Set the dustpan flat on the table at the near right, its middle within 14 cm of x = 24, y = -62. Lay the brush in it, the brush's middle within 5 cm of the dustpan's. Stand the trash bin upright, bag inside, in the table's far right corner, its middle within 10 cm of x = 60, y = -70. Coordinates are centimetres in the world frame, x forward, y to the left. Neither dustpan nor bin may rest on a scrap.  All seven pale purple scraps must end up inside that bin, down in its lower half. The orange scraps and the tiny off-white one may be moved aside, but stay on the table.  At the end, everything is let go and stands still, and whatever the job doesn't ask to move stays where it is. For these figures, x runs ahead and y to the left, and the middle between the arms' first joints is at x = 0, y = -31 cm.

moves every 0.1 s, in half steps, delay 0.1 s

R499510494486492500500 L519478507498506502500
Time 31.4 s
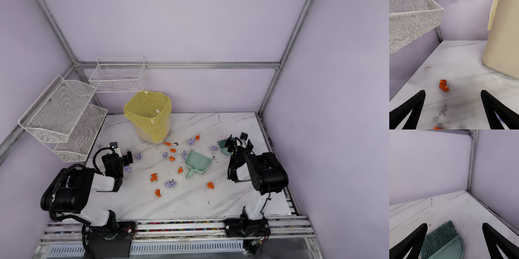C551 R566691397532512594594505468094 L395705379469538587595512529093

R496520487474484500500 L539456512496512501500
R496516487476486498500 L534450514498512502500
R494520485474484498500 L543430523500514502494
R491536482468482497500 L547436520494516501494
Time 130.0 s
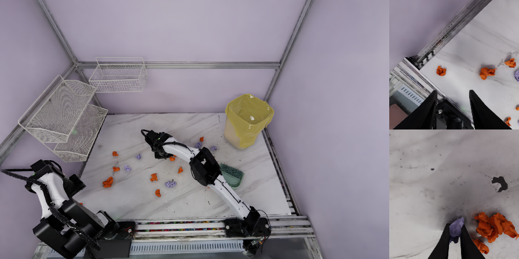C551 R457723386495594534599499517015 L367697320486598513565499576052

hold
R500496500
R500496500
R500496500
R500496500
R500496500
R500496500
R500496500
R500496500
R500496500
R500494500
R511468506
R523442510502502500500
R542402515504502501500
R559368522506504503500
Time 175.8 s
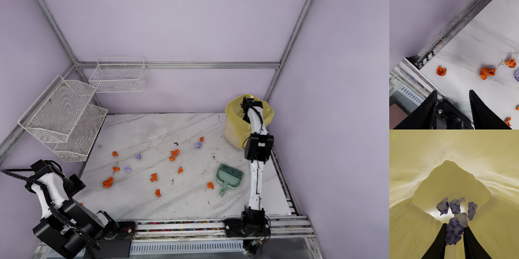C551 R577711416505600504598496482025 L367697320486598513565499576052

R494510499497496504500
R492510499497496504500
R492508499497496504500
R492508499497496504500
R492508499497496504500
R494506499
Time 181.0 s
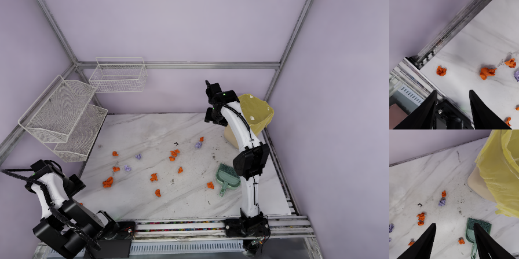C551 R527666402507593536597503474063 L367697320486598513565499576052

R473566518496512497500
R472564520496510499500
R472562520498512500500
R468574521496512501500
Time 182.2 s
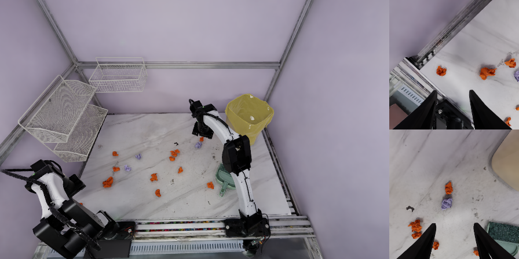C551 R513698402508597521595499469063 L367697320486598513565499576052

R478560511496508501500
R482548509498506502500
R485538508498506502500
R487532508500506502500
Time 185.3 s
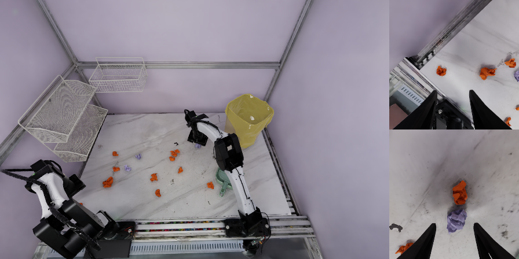C551 R507719404506598517594500466063 L367697320486598513565499576052

R509528497
R511528496
R511526496
R511522494496502497495
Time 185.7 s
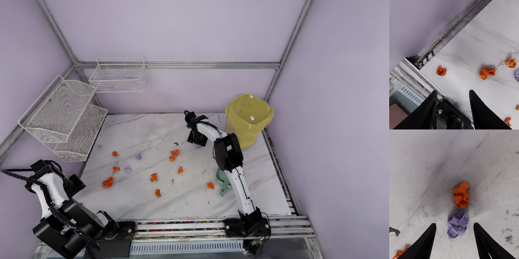C551 R507721405506598517594500466063 L367697320486598513565499576052

R511518494498502498495
R511514494498500498494
R511514494496500497494
R509508495498500498494
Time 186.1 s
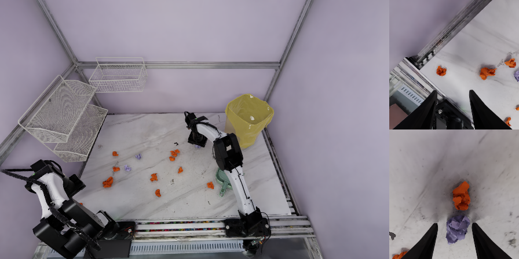C551 R507723404507598517594500466055 L367697320486598513565499576052

R507506497498500498494
R507506497498500498494
R504502499498500498494
R504502499500500500494
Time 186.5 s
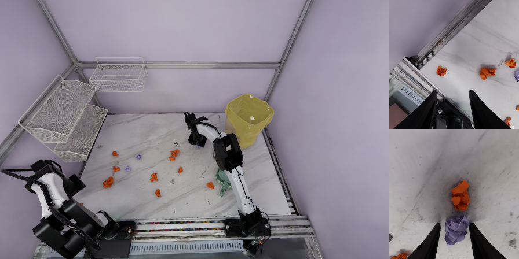C551 R507723404507598516594499466046 L367697320486598513565499576052

R502502498500500500494
R502500498500500500494
R500494502500500500494
R499494504502500500494
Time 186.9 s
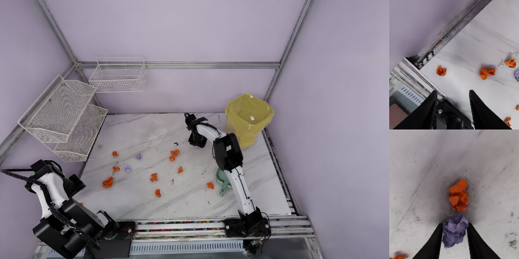C551 R508724403508599515594498466037 L367697320486598513565499576052

R499494504502500500494
R497494506502500500494
R497494504502500500494
R497494504502500500494
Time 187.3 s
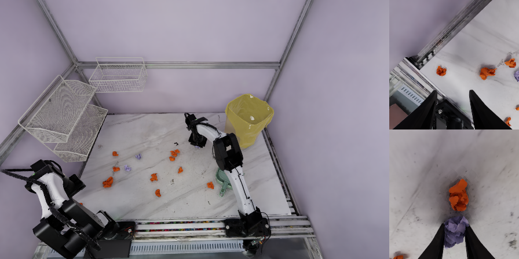C551 R508724404508598516594498466028 L367697320486598513565499576052

R497494504502500502494
R497494504502500502494
R497494504502500502494
R497494504502500502495
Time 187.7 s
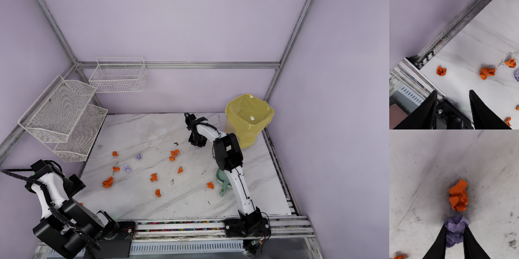C551 R508724404508598516594498466023 L367697320486598513565499576052

R500496502500500500495
R500496500500500500507
hold
hold
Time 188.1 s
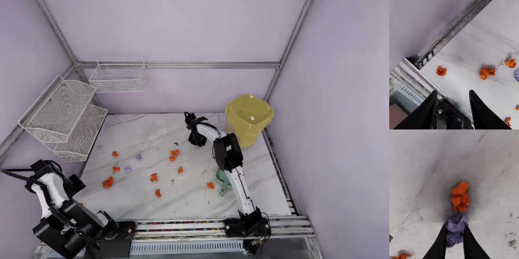C551 R508723404507598517594499466023 L367697320486598513565499576052

hold
R510472500502498500500
R520442501506498499500
R534398501510496500500
R547356499516494499500
R553328498520492499500
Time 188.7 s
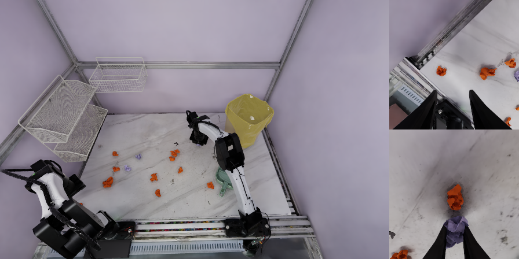C551 R511715406507598520594500466023 L367697320486598513565499576052

R558326495521490497500
R560342489517490495500
R561352487517490495500
R565354488517488495500
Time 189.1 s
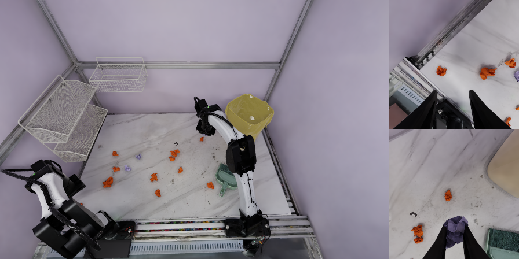C551 R520690406506595530595504468023 L367697320486598513565499576052

R567348486519488495500
R573346489523488496500
R577348488523488498500
R586360492523486498500
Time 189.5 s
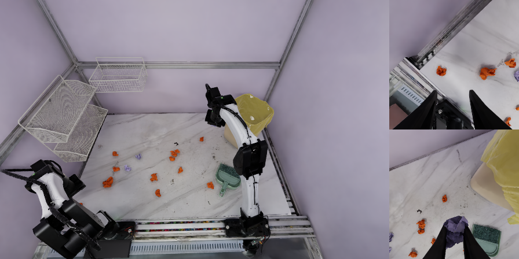C551 R531668407505591541596507471023 L367697320486598513565499576052

R592368496523486498500
R587402500516484499500
R576430504514484500500
R565452508510482502500
